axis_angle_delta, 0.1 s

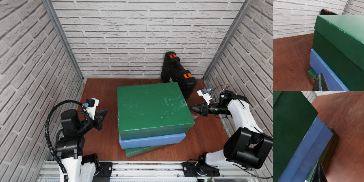R 278 -256 236, 31 82 -48, 59 -56 -58, 0. L 214 227 301, 77 -55 -32, -51 -83 22, 0. Camera -121 73 883, 63 -1 -78, 0 -100 1

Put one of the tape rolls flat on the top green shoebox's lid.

right position: 2.6 -2.7 -2.2; rotation: -0.80 -0.60 0.06 8.6; gripper: 4.0
left position: 0.3 0.4 -1.2; rotation: -0.29 0.73 0.62 3.4
